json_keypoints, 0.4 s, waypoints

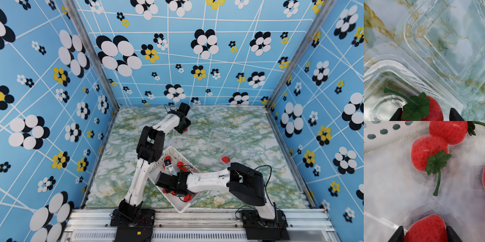R 177 136 28, 47 25 -84, 40 -91 -5, 42. L 519 63 32, 36 -18 -91, 64 -67 38, 48. Camera -117 71 885, 63 1 -77, 0 -100 -1
{"right": {"points": [120.2, 105.5, 129.5, 164.6, 164.3, 29.8, 189.7, 107.3, 26.9]}, "left": {"points": [475.1, 84.8, 141.5, 540.3, 40.9, 44.8, 497.3, 86.1, 18.9]}}

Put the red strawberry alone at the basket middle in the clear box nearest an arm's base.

{"right": {"points": [120.2, 103.3, 126.3, 165.6, 156.8, 25.5, 186.8, 108.7, 23.3]}, "left": {"points": [475.4, 84.5, 140.0, 540.1, 40.6, 43.0, 497.9, 85.4, 17.5]}}
